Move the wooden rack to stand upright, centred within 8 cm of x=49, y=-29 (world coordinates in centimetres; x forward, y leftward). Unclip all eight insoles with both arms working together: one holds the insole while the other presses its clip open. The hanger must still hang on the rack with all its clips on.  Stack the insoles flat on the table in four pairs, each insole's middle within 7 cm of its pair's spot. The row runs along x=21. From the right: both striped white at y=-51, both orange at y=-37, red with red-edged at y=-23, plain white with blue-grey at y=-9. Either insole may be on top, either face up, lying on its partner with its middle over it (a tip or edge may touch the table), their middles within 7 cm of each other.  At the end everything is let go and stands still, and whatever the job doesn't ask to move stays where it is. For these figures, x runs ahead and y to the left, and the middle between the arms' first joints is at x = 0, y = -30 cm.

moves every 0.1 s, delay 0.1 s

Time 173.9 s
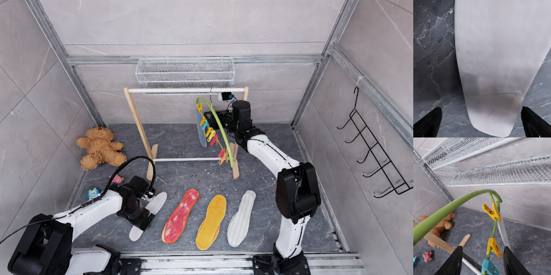C549 R504650415435525572575538555047 L432720324498600500589502455090

L499500497
L500491496
L500483496
L501474497
L503469502
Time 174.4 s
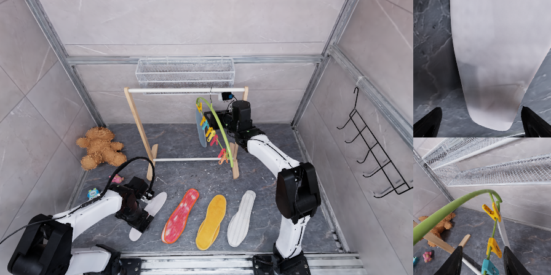C549 R504650415435525572575538555047 L431719321497600496590501456090

L503469504503500499500
L502477502
L502481500
L502482501
L503481503503500499500
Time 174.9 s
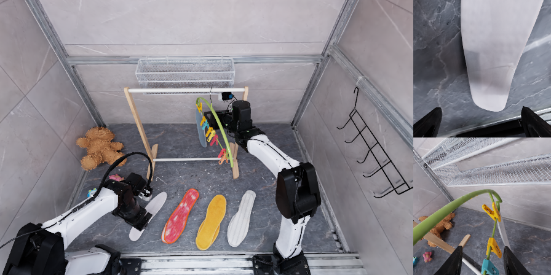C549 R504650415435525572575538555047 L430712321497600496590501456090

L504481505504500499500
L504482504504501499500
L504482504503501499500
L503484504503501499500
L504486505504500499500
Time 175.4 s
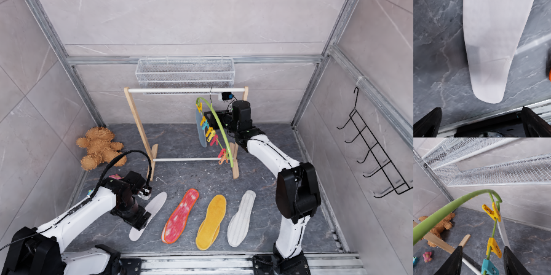C549 R504650415435525572575538555047 L430708320496600496590501456090

L504489505504500498500
L504490505504501498500
L504491506504501498500
L504491506504501498500
L504492506503501498500
